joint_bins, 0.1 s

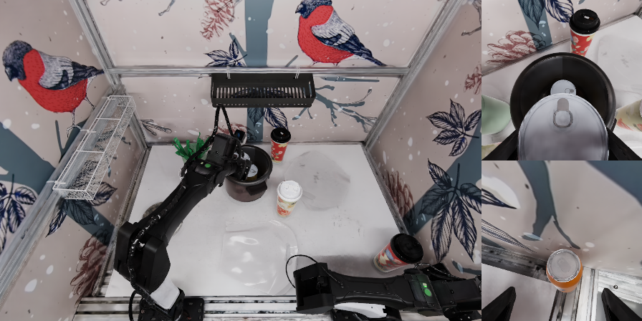R joints -94 24 23 -35 -16 -8, 33 -520 159, 22 -80 -56, -97 -24 -3, 84. L joints -26 93 84 -32 1 0, 420 91 258, 67 -34 -66, -45 -89 0, 74. Camera -105 87 908, 63 0 -77, 0 -100 0

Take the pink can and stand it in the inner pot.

129 128 129 128 129 129 237 128 128 128 128 128 128 91
